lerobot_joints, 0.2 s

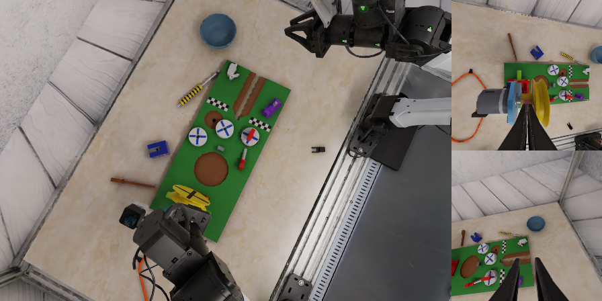R joints -1 63 62 -33 0 11, 344 -309 281, 83 -1 -55, -12 -98 -16, 24. L joints -19 98 104 -69 2 -23, 381 168 258, 43 -18 -88, 0 -98 20, 0. Camera 318 72 845, 6 -12 -99, -89 -46 0
{"right_j1.pos": -0.5, "right_j2.pos": 62.6, "right_j3.pos": 61.9, "right_j4.pos": -33.4, "right_j5.pos": 0.0, "right_j6.pos": 10.6, "right_grip.pos": 26, "left_j1.pos": -19.4, "left_j2.pos": 98.0, "left_j3.pos": 104.4, "left_j4.pos": -68.8, "left_j5.pos": 1.8, "left_j6.pos": -22.8, "left_grip.pos": 0}

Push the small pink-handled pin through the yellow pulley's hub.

{"right_j1.pos": -0.5, "right_j2.pos": 62.6, "right_j3.pos": 61.9, "right_j4.pos": -33.4, "right_j5.pos": 0.0, "right_j6.pos": 10.6, "right_grip.pos": 25, "left_j1.pos": -19.1, "left_j2.pos": 99.3, "left_j3.pos": 108.5, "left_j4.pos": -72.2, "left_j5.pos": 2.2, "left_j6.pos": -22.7, "left_grip.pos": 0}
